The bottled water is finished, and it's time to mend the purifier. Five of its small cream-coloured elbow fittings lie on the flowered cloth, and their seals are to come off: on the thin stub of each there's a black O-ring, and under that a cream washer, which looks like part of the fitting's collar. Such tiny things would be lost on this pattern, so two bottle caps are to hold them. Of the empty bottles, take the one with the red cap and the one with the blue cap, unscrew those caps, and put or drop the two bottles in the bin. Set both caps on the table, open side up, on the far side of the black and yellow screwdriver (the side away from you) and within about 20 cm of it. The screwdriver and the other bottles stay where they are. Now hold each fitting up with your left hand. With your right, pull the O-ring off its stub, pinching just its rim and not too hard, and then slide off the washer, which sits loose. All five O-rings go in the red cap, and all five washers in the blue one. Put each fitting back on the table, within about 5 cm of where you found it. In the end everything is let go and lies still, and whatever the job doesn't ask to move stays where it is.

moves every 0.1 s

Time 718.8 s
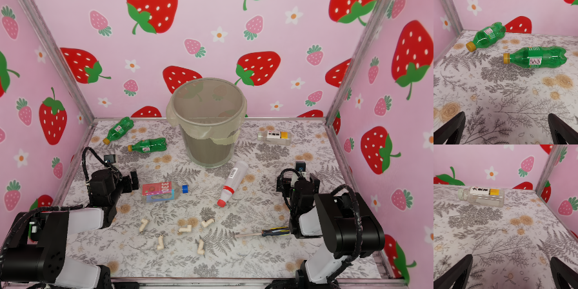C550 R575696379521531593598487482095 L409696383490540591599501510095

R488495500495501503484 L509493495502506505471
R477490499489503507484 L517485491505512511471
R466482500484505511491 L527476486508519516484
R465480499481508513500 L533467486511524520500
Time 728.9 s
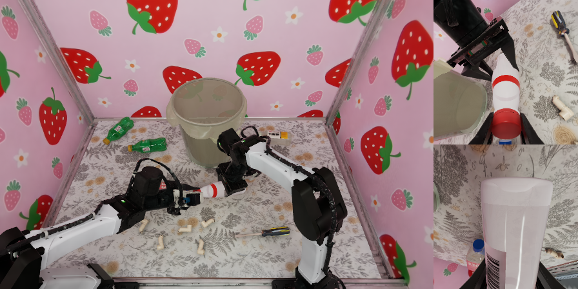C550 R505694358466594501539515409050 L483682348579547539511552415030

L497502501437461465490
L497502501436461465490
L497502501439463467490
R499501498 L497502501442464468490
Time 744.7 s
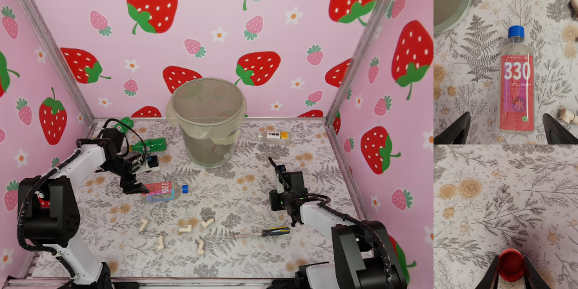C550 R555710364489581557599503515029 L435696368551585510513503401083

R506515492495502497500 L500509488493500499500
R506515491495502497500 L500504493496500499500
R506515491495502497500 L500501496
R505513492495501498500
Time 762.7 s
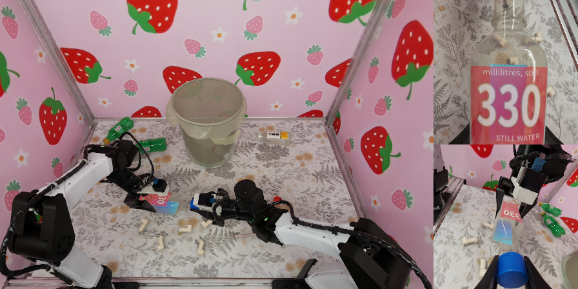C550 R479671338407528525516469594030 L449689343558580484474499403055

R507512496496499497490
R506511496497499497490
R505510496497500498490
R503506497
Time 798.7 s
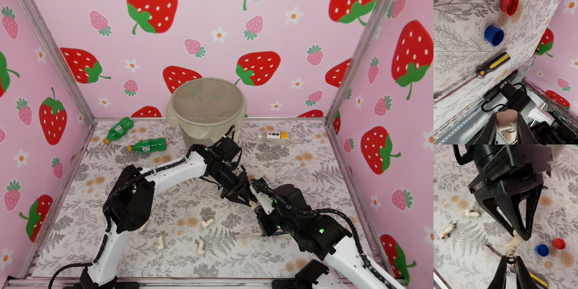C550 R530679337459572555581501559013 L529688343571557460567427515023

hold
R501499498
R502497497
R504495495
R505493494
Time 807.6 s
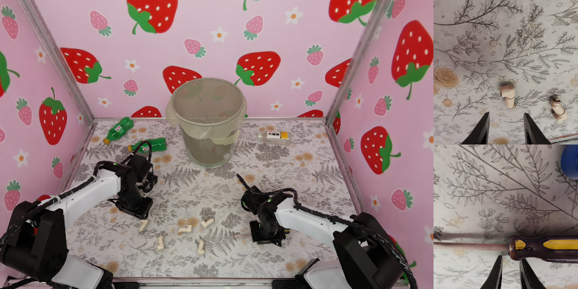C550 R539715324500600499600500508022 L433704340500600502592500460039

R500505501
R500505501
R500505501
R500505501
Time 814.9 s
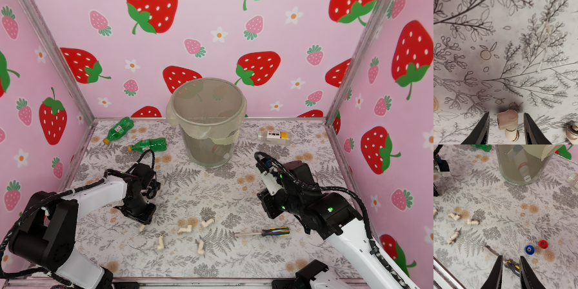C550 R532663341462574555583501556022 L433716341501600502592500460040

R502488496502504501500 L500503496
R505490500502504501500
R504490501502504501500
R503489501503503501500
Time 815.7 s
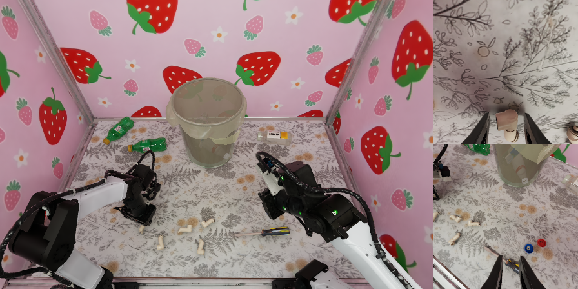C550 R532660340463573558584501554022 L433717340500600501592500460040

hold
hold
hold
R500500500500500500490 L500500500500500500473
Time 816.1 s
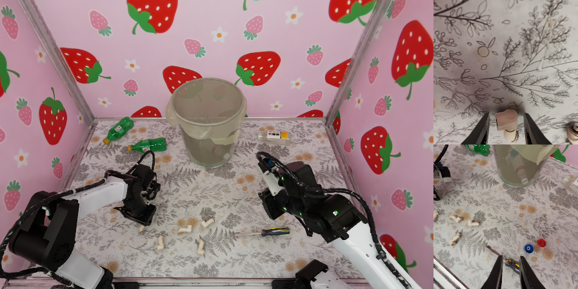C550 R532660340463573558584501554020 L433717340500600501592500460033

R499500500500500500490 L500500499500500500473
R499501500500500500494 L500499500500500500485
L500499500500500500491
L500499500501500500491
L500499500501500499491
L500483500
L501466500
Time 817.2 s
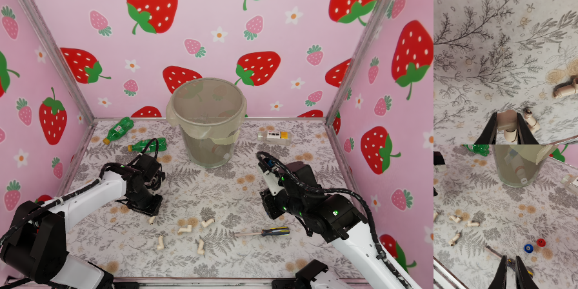C550 R533660340463573558585501553012 L447703342514599507594489467022

L584467513502479465490
L589464520502479462490
L593460526500481460490
L597458529497484459490
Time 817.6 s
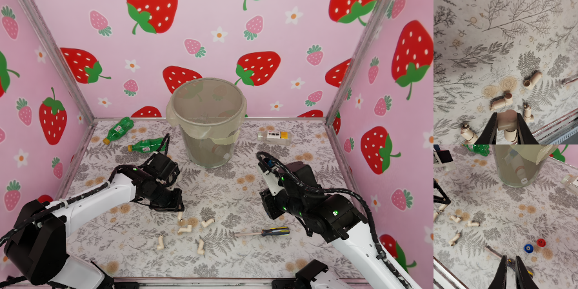C550 R533660340463573558585501553012 L471697344542590510590460484022

L597459529493488459490
L598457527491491459490
L598454526488495459490
L599450525487498459490
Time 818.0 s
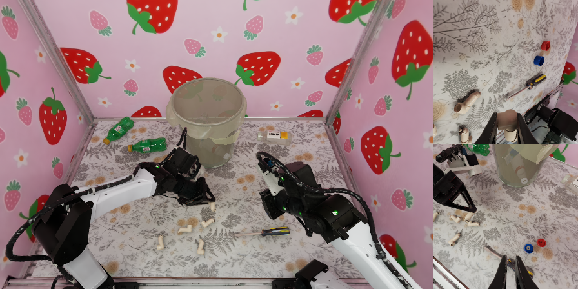C550 R533660340463573558585501553012 L498691349567574504574433501022

R499506505 L593449523486502462490
R498512510 L586449519486505465490
R496515513 L568453515489506470490
R494514515 L553457511492506475490
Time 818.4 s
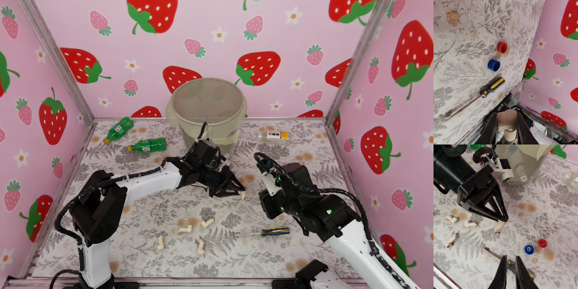C550 R532664342464574557585501552012 L522685354584554493555418515022

R493509513 L532464506496505482490
R494505511 L520468505500504487490
R496501507 L512472504503503490490
R498500504 L509475504504503491490
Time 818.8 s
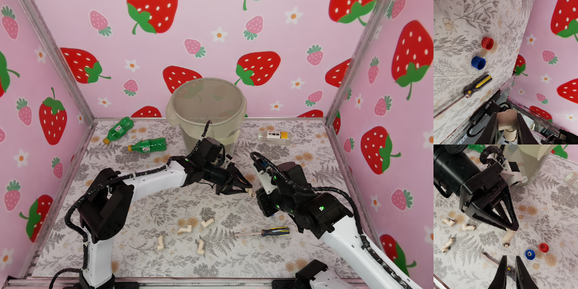C550 R531666345464573558585500552012 L526682354587548489549415519022

R499499502 L509477505505503492490
R499500501 L509478505505503492490
L507481505505502493490
L504489503503502495490
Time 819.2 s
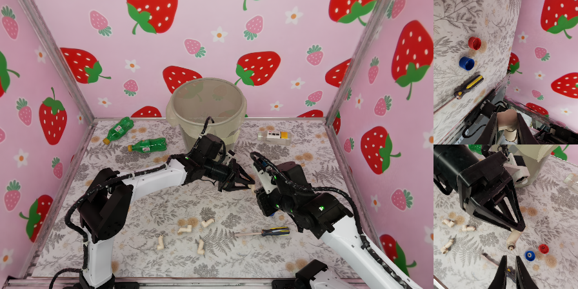C550 R531666345464573559585500552012 L528677355590543489544412516022

L501496501
hold
hold
L499501502
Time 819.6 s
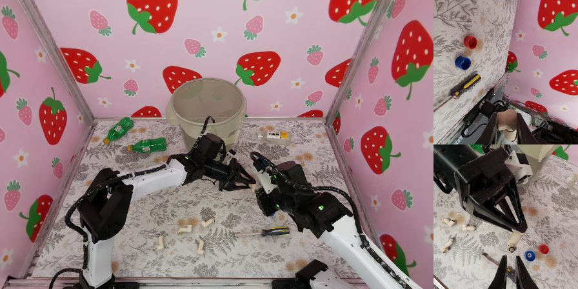C550 R531666345463573558585500553012 L528676355590541488543411515022

L499501502
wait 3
R500502502
R500505504
R500506505
R499508504
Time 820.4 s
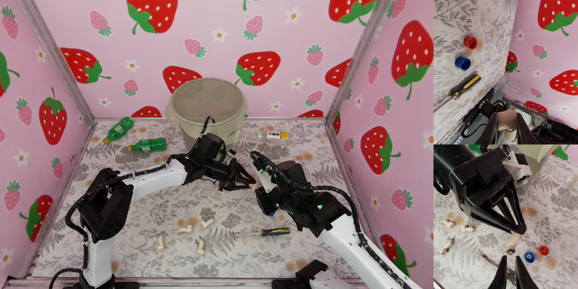C550 R531667346463573558585500553012 L528676355590541488543411515022

R498505502
R498503501
R499502500
R499503499
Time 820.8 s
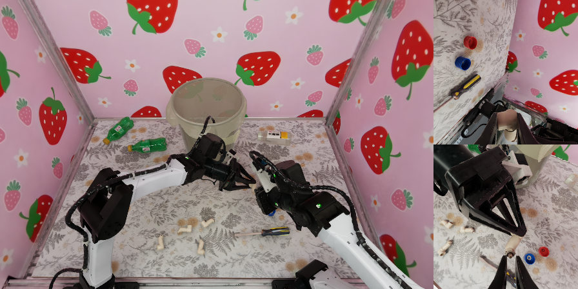C550 R530668347463572558585500553012 L528676355590541488543411515022

R499503499
R500503499
R500502499
hold
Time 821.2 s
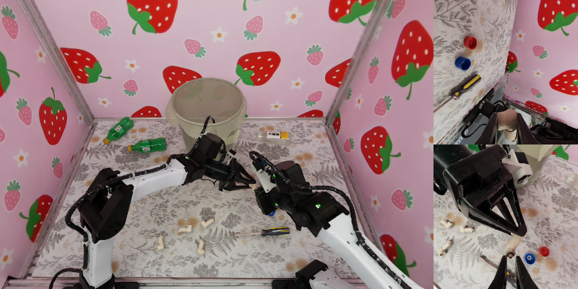C550 R530668347463573558585500553012 L528676355590542488543411515022

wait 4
R500501500
R500503500
R499503502
R498503503
R497502504
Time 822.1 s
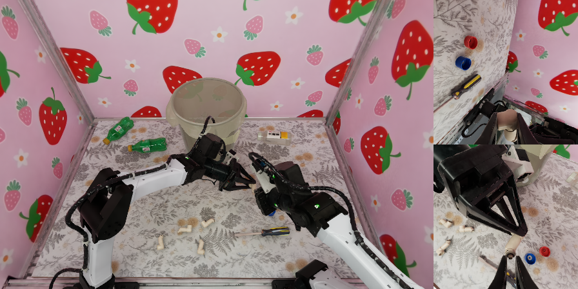C550 R530669347463573558585500553012 L528676355590542488543411515022

R497504505
R497504505
R498503505
R498501503
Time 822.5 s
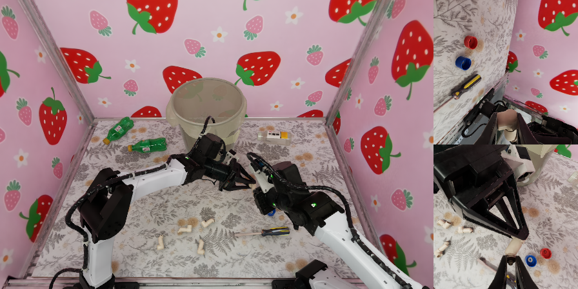C550 R530671348464573558585500553012 L528676355590542488543411515022

R499500502
hold
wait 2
R499500501500500500495
R499500501500500500495
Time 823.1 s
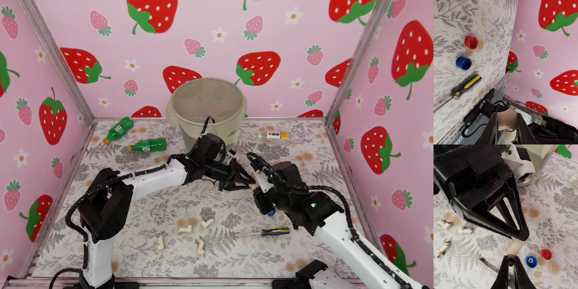C550 R529671348463573558585501553008 L528676355590542488543411515022

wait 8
R502497499
R503495497
R504492494499502501500
R505489491498503502500
R508484487496507506500
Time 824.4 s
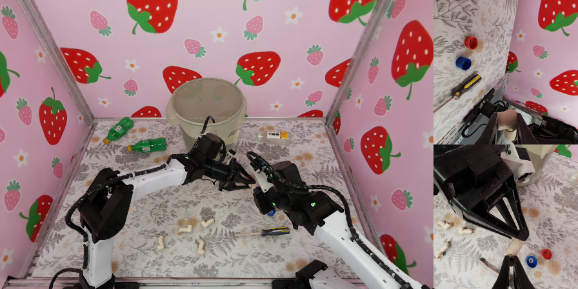C550 R529671348463573558585501553007 L528676355590542488543411515022

R510481484494510509500
R512479482492515513500 L499503501
R512477481490519515500 L497506503500497503490
R512476481488523519500 L495509506499496504490
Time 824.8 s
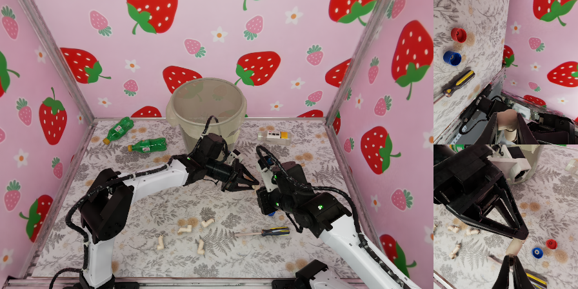C550 R531668345463573557590512543007 L530673352591538483540409512022

R512474481487526522500 L493511508499495505490
R512473481487528524500 L491513511499494506490
R512473480487529525500 L489516514499492507490
R512474481487528525500 L488519516499491508490
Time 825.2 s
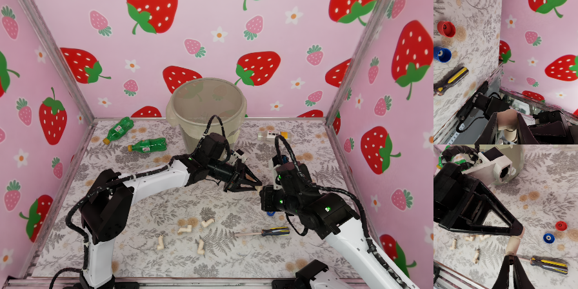C550 R534664341463573557592537513007 L532671351592536482538408510022

R512475482488528524500 L486522517498490509490
R509486486487524521500 L491516507498495506490
R507496488485522517500 L497511497498499503490
R506499490489515511500 L501504494
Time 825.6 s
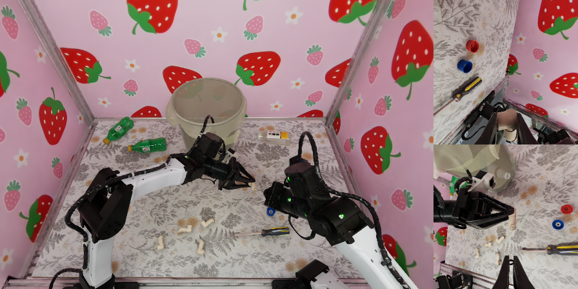C550 R536660338461571559583555489007 L528676356590543490544411515022

R505497492493509507500 L502500494
R505497494496505503500 L502497496
R504497494497503502500 L502496497
R503496494 L502496497
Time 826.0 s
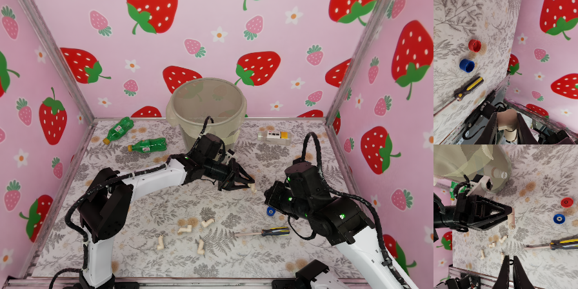C550 R536660337462571559580558482007 L528677356590543490544412516022

R503496495 L502496497
R503497496 L502496498
R502499497 L502496498
R502500497 L502496498
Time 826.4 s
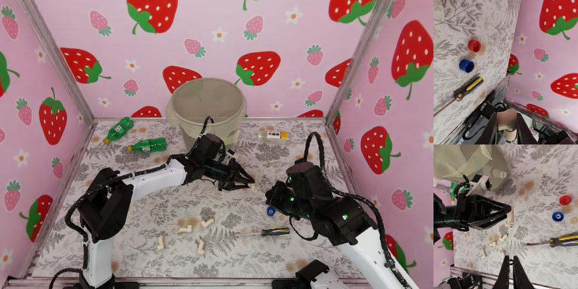C550 R537659336462572558579558481007 L528677356590543490544412515022

L501496498
L501497498
L500498499
R499499501501500500507
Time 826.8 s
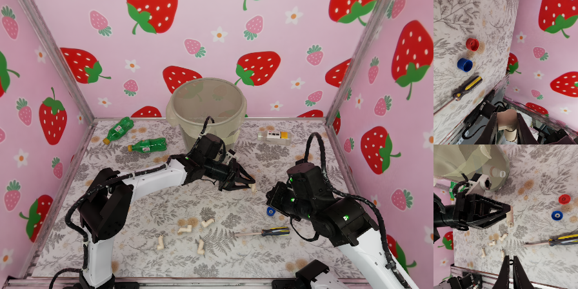C550 R537659336462572558579558481007 L528676355590542489543411515022

hold
hold
R505509506501497496500
R510518512502494491500
R516535521503488485500
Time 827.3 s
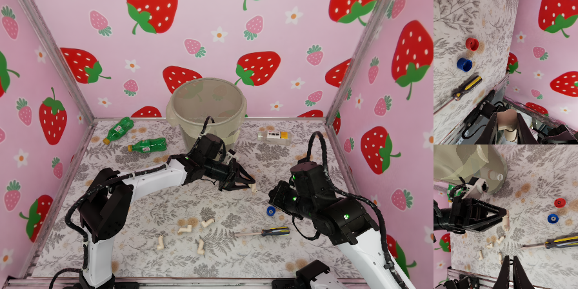C550 R539660337464572559580556481007 L528676355590542489543411515022

R516550527503482480500
R516557531504478477500
R514556533506475476500
R514553535508474476500
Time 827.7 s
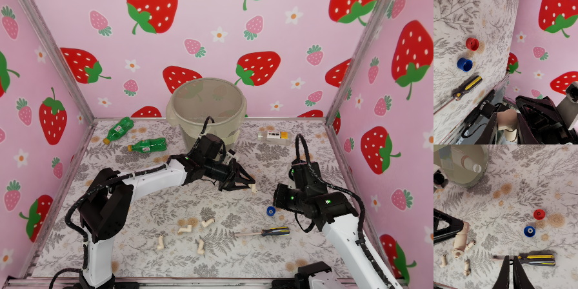C550 R548679346474581552593535492007 L528677355590542489543411515022

R515549537510474477500
R516549539510474477500
R517550539509474476500
R514549533509477480500
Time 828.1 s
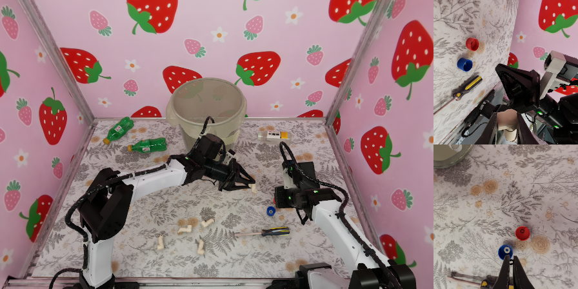C550 R554696356481585549598514513007 L528677355590542489543411515022

R512547528509481483500
R508538518508487488500
R504530512507492493500
R501516508506495496500
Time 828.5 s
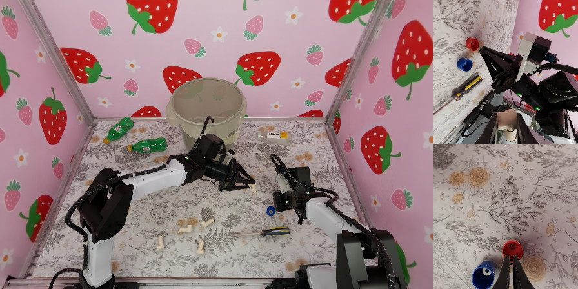C550 R556707361484585550597503526007 L528677355590542489543411515022

R501509505504497497500
R501506502502498498500
R501507499
R501509497
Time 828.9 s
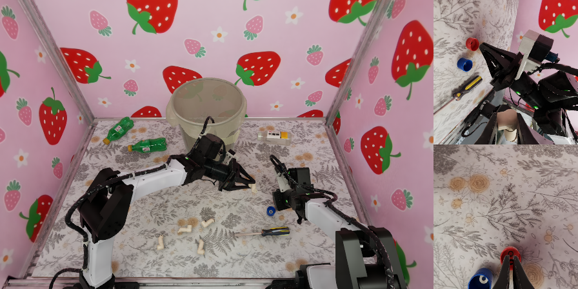C550 R556707363484583553596501527006 L528677355590542489543411515022

R501509496
R501509495
R501506495
R501503498
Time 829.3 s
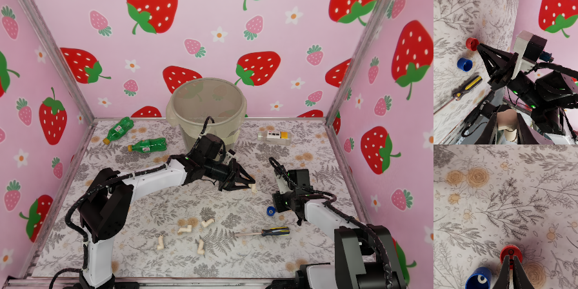C550 R556709362484584552596501528006 L528677355590542489543411515022

hold
hold
hold
hold
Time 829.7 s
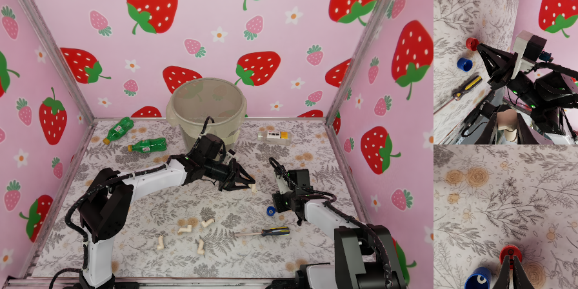C550 R556709362484584552596501528006 L528677355590542489543411515022

R500500499500500500516
R500500500500500500516
R500500500500500500510
hold
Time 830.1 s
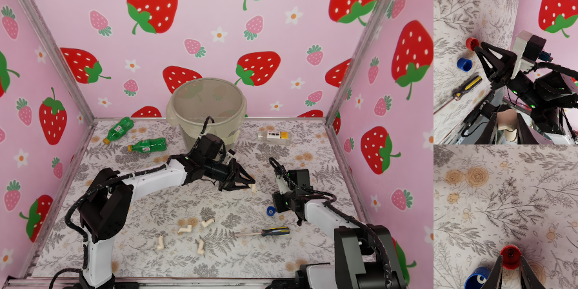C550 R556709362484584552596501528022 L528676355590542489543411515022

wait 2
R499488499
R499475499
R490458491502497501500
R480444486505494502500
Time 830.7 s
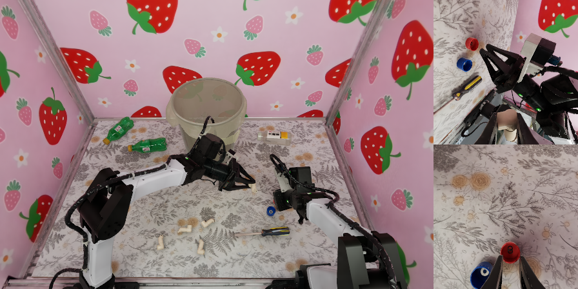C550 R555702362484583554596500529022 L528676355590542489543411515022

R471442476506491503500
R467448469503489503500
R468453466501490503500
R469453466501490503500
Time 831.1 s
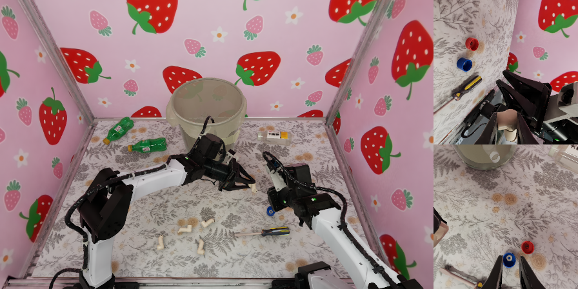C550 R544684355474577558591499542022 L528676355590542489543411515022

R469452466502491503500
R470450467503491503500
R475464477502494503500
R480479487501497502500
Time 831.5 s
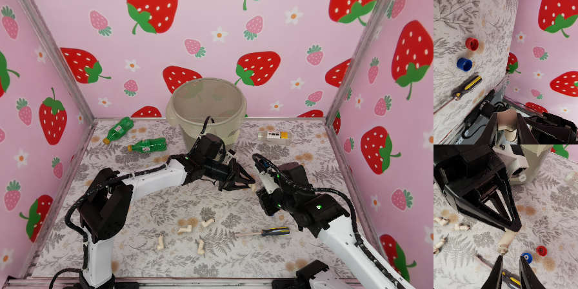C550 R532671347463573558584499554022 L528676355590542489543411515022

R488496497
R492503504
R495502507
R495499507501502502500
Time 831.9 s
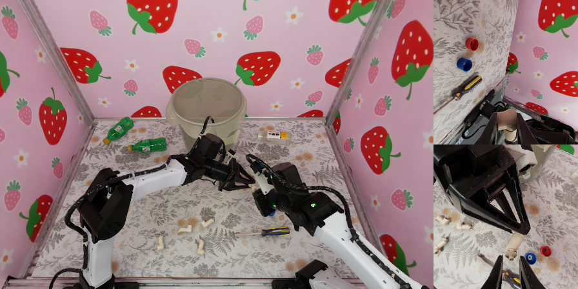C550 R530673347464575556584499554022 L528676355590542489543411515022

R496497505502501503500
R497497503502501503500
R497497502501501503500
R497496501
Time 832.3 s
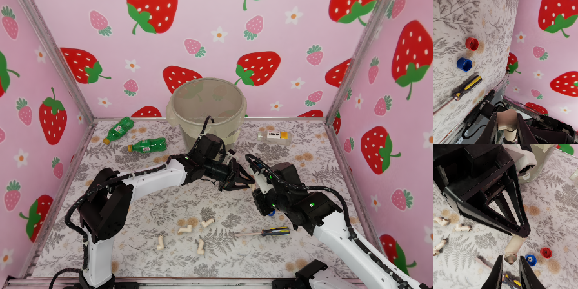C550 R530673348464574556584499554022 L528676355590542489543411515022

R497495501
R497495501
R498495501
R498496501
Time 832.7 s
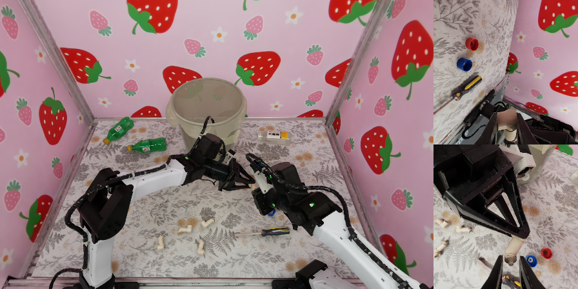C550 R530673348464574557585500553022 L528676355590542489543411515022

R499497501
R499497501
R499497500
R500498500
R500498500
R500498500
R500498500
R500498500
R500498500
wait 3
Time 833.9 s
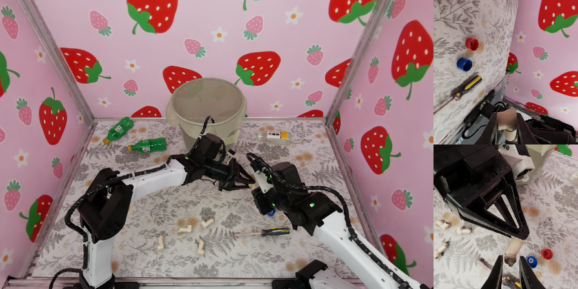C550 R529672349464573558585501553022 L528676355590542489543411515022

R499499500501500500488
R499500501501500500488
R499500501500500500494
hold
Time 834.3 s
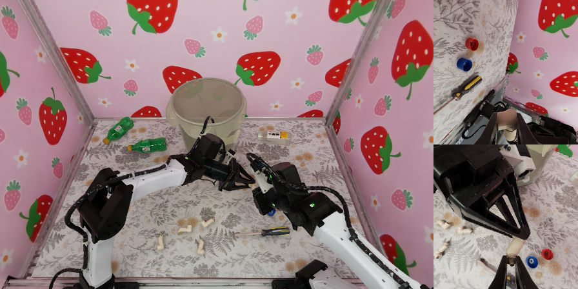C550 R529672349463573558585501553012 L528676355590542489543411515022

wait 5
R501500500
R501498498
R502496497
R503495495
R504493493 L500501501
R505492492
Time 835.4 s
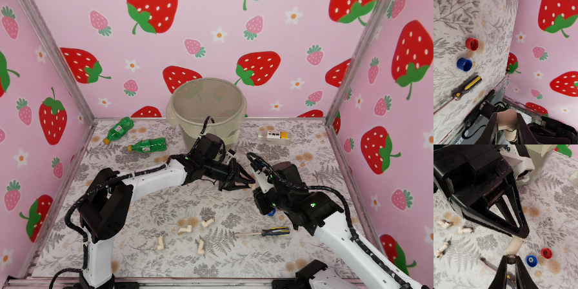C550 R530671348463573558585501553012 L528676355590542489543411515022

R507488489
R508487487
R518507490497504498500 L483506498504498505490
R527530493493508496500 L466511496508496510490
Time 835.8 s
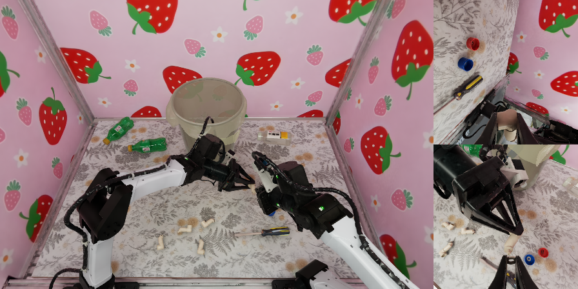C550 R532667347463571561586501551012 L526677354589544489545412514022

R533555500489512494500 L440518492514494518490
R533571504487514494500 L424520493520492524490
R530572509488514495500 L412525495523493530490
R528568513491514496500 L409531495522496534490
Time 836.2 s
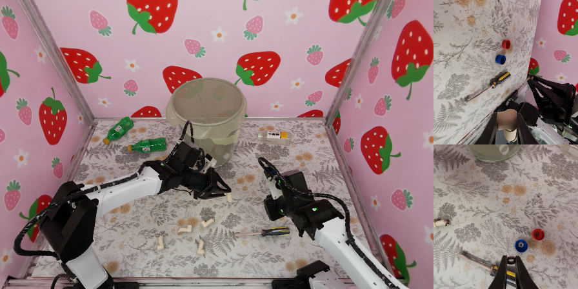C550 R543687348477581554593501538012 L505680350580561504560420503022

R523561513494512497500 L407537493519501538490
R518556511496510498500 L404542491515504542490
R510543508499506499500 L401543487511508544490
R506533506501504500500 L399542483507512545490
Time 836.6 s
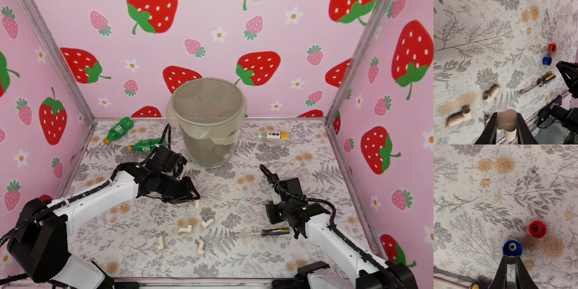C550 R548703350484585550596501530012 L482687349559579515581442491022

R503519504503502501500 L397540480502516544490
R503511501 L397538478498519544490
R503507499 L398539476493523543490
R503508496 L400540474490526542490
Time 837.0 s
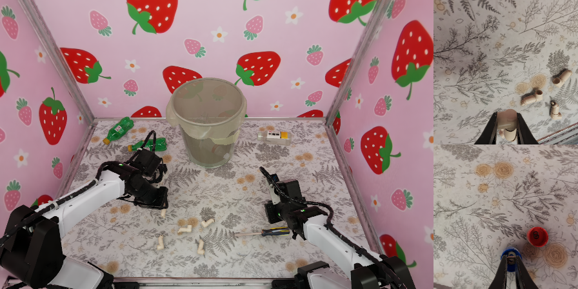C550 R548706352483582554596501529012 L454697346528595513594476477022

R504510493497501499500 L425549477490521532490
R504511492496501499500 L449559480490516523490
R504510492496501499500 L472550486492511515490
R503507494497501499500 L484534495496506509490
